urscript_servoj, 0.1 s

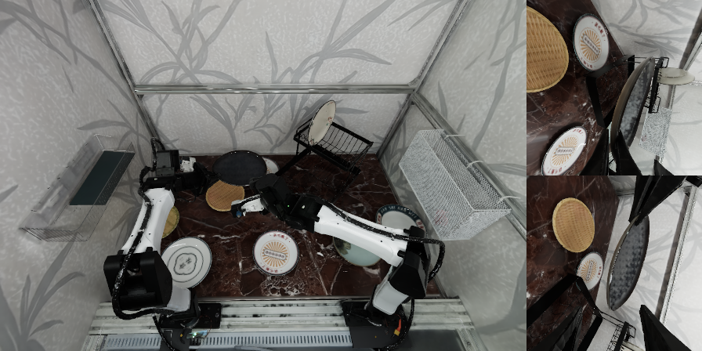R joints 58 99 90 -24 24 -75, 325 86 277, 75 44 -49, 42 25 87, 61. L joints 6 84 74 -36 45 -52, 390 227 260, 56 -65 -51, 30 -41 86, 6. Camera -120 65 883, 64 0 -77, -1 -100 0
servoj([1.0102, 1.7259, 1.5659, -0.4120, 0.4131, -1.3151]) # right
rq_move(92) # right
servoj([0.1085, 1.4687, 1.3000, -0.6252, 0.7870, -0.9008]) # left
rq_move(238) # left

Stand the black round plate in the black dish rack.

rq_move(89) # right
servoj([0.1066, 1.4851, 1.2993, -0.6365, 0.7952, -0.9001]) # left
rq_move(255) # left
